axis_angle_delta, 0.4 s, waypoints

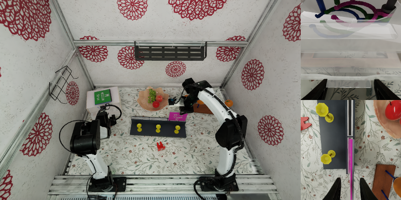R 377 -126 173, 5 25 -97, 100 -6 4, 30. L 419 383 31, 80 21 -56, 25 -97 -1, 73. Camera -115 75 894, 63 -1 -78, 0 -100 0

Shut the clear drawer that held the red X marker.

right gripper: 2.9
left position: 2.2 0.8 1.9; rotation: 0.11 -0.99 -0.01 3.9; gripper: 7.4
